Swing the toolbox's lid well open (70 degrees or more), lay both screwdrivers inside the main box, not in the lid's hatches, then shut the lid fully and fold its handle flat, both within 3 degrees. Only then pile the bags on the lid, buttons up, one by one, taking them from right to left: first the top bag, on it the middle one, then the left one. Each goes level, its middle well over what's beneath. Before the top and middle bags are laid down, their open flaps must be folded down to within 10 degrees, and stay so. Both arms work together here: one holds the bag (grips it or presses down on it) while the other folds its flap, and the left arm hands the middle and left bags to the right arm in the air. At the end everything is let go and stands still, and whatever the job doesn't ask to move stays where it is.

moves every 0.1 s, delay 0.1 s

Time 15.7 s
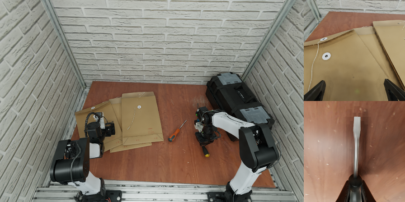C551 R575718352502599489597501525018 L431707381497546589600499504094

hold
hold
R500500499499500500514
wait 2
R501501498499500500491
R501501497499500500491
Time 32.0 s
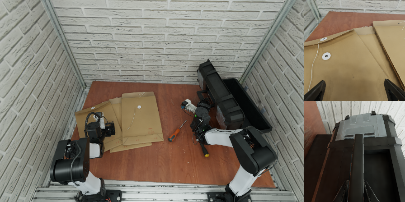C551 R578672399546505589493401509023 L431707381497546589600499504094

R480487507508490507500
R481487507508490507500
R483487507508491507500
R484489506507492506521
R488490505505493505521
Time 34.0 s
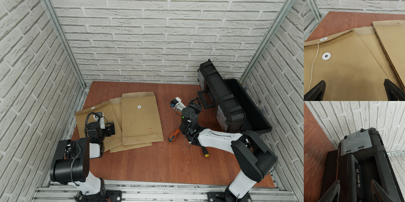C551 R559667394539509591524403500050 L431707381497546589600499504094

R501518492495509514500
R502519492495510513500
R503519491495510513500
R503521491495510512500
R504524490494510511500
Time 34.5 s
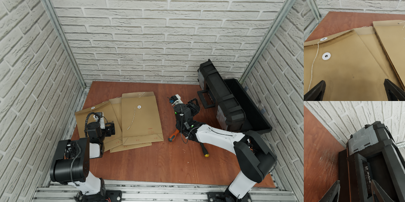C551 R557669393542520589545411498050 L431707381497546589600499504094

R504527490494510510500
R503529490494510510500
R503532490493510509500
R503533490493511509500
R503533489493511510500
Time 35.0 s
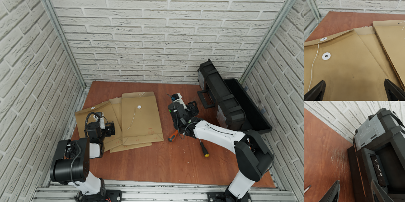C551 R555672391544530585563423494050 L431707381497546589600499504094

R502533488493511511500
R502534487493511511500
R501534486493511512500
R501535485492512512500
R501536484492512513500
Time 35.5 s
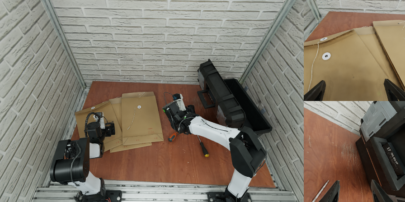C551 R553678389546541579578439487050 L431707381497546589600499504094

R500536483492513514500
R501537481491514514500
R499536480491515515500
R498536479491516515500
R498535477490517515500
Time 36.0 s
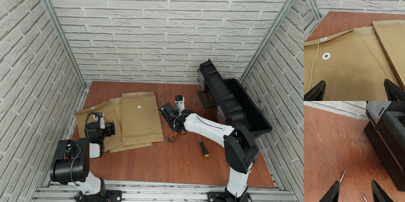C551 R549686385543555571589461476050 L431707381497546589600499504094

R497534476490517514500
R496533475489518514500
R496532474489518513500
R495531473488518512500
R495529473488518511500
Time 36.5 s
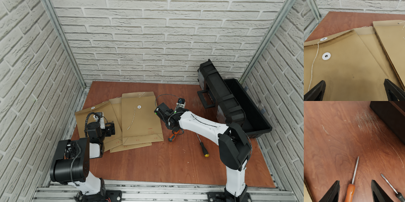C551 R543693380537570561591487460050 L431707381497546589600499504094

R500524477489513506500
R501522478490512504500
R503521479490511502500
R501519481490510501500
R503519482490508499500
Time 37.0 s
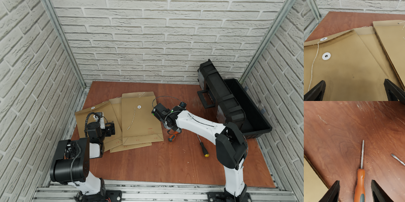C551 R537697375531580551584502446050 L431707381497546589600499504094

R505518482490507498500
R507518482490506497500
R506517483491506496500
R506517484491505496500
R507517485491504494500
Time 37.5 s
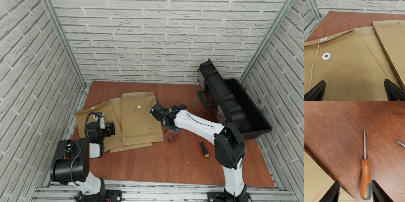C551 R533698373526585546579509439050 L431707381497546589600499504094

R511516487492503492500
R513515489493501491500
R515515489493500490500
R515515489493500490500
R515515490493500489500
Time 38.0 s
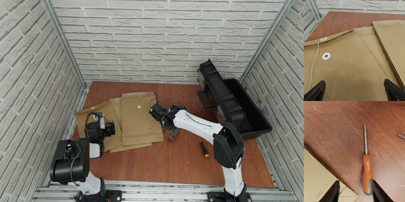C551 R532699372525586544576511436050 L431708381497546589600499504094

R514513491494500490500
R512509493495499492500
R508502496498499495500
R506499498500499497500
R504499500
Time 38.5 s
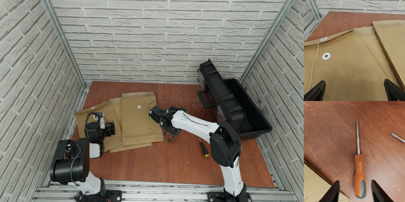C551 R535703369531587539577501436050 L431707381497546589600499504094

R503499500
R502498500
hold
R500498500
R499497501
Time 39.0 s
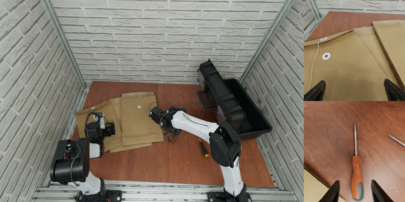C551 R536703369533586538577499436050 L431707381497546589600499504094

R498497501
R498497501
R498497501
R498497501
R498497501
R499497501
R499497501
R499498501
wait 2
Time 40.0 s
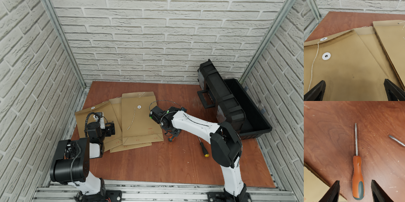C551 R536702369532586539577500436050 L431707381497546589600499504094

hold
R503511499499499500500
R507521499499497500500
R509528500499496500500
R507527504500497501500
R501516508502498503500
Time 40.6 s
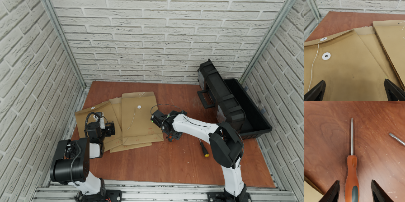C551 R538709367533586539579497439050 L431707381497546589600499504094

R500513511502499503500
R501512511502500503500
R503514509
R504512507
R504512506
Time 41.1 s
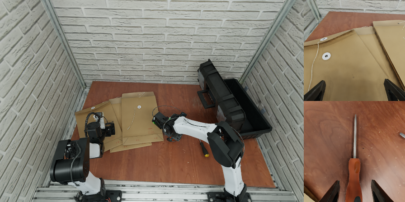C551 R538714369530586541581500441050 L431707381497546589600499504094

R504512506
R505515505
R506517505
R506518504
R505517503497501499500
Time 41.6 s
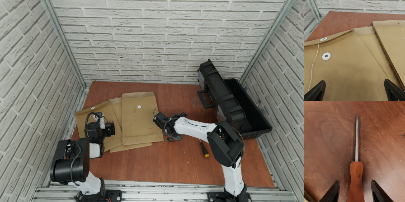C551 R538715370529586543581503441050 L431707381497546589600499504094

R505516502497501498500
R505515502497501498500
R505515501497501498484
R505515501497501498484
R505515501497502498492
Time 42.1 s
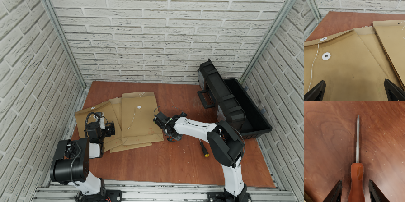C551 R538716371528586543581503441039 L431707381497546589600499504094

R505513500497501498500
R503508500
hold
R499500500499500501466
R499500499499500501466
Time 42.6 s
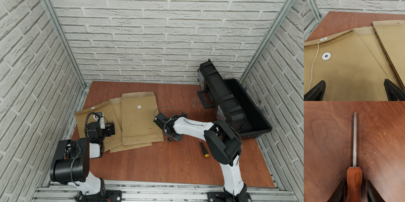C551 R540719371531586541580500440027 L431707381497546589600499504094

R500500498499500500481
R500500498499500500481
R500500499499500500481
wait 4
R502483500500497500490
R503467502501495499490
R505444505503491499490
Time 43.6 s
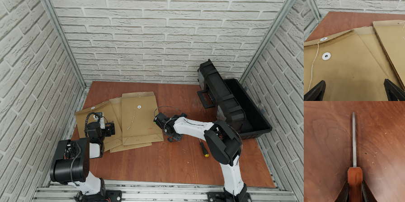C551 R540719371531586540581499441020 L431707381497546589600499504094

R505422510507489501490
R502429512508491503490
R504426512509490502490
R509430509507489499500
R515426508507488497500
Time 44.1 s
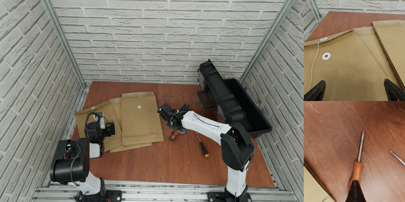C551 R541699373525585546587501451000 L431707381497546589600499504094

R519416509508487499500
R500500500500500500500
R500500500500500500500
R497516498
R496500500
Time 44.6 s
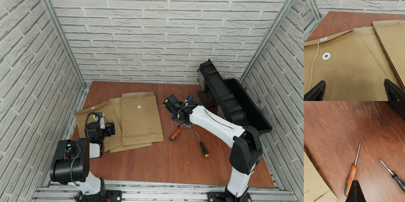C551 R545687375524585547590499456000 L431707381497546589600499504094

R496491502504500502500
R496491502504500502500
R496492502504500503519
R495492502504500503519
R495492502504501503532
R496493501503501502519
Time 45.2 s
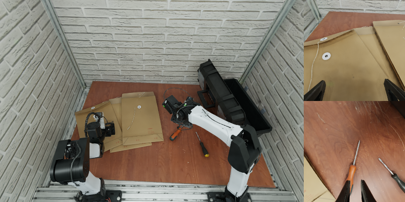C551 R545688375524585546590498457023 L431707381497546589600499504094

R496494500503501502520
R497496501503502502511
R494503499502506502506
R492511497502509502500
R490519494501512502500
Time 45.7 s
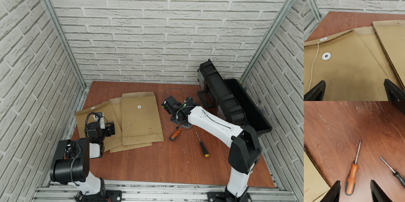C551 R544688374523585547589501455048 L431707381497546589600499504094

R490525495500513501500
R493528496499513499500
R495526497499512499500
R498517499500509498500
R499513499500507498500
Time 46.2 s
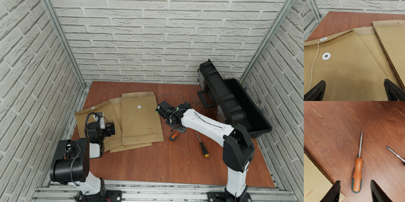C551 R539694371525586545583505444048 L431707381497546589600499504094

R500512500500506497500
R500514499499506497500
R500516498498506496500
R500517497498506496500
R500516497498506496500
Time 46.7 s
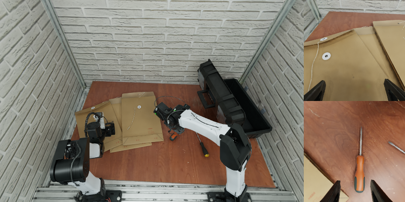C551 R537697370526586544579507439048 L431708381497546589600499504094

R501513498499504496500
R503510499499503496500
R504509500499502496500
R504508500499502496500
R504508500498501495500
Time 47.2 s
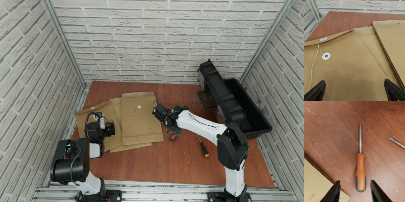C551 R536698370527586543577507436048 L431708381497546589600499504094

R504509500498501495500
R504508500498501496500
R504505499499500497500
R503501499
hold
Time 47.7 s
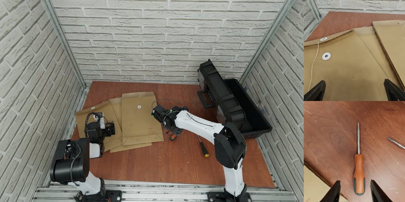C551 R537700370530586541576504435048 L431708381497546589600499504094

hold
hold
hold
R505512500498500499500
R509524501497500498500
R511533503497500498500
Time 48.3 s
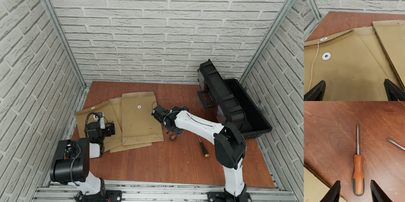C551 R538701369532586541576503435048 L431708381497546589600499504094

R509535506
R506526508499500500500
R503521510
R501518510
R502520509
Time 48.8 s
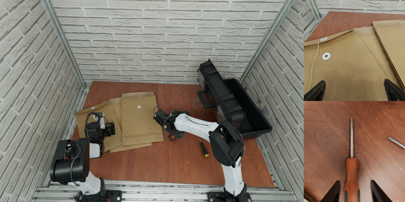C551 R541711369534586539576499435048 L431708381497546589600499504094

R503517507
R502515507
R502513506
R502514506
R503515506
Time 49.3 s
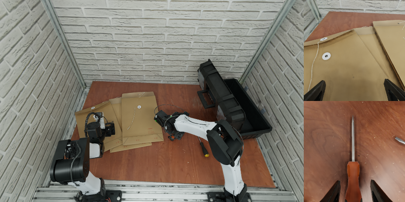C551 R542715371534586539576500435048 L431708381497546589600499504094

R503515506
R503514505
R502511504
R502508504
R501507504499500501486
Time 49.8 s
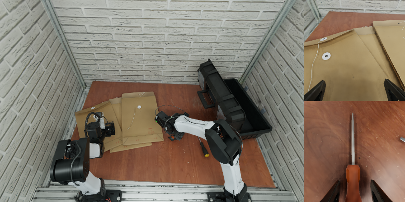C551 R542718371534586539576500435048 L431708381497546589600499504094

R502506503499500501486
R502506503499500501493
R502506503
R501506502
R500505500
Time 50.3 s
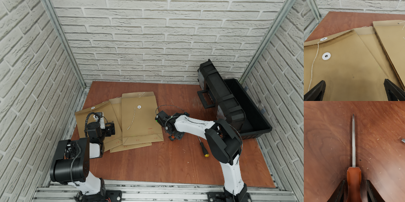C551 R543718372534586539576500435035 L431708381497546589600499504094

R499503499499499501466
R499501499499499501466
R499500499499500501481
R499500498499500501481
R499500498499500501481
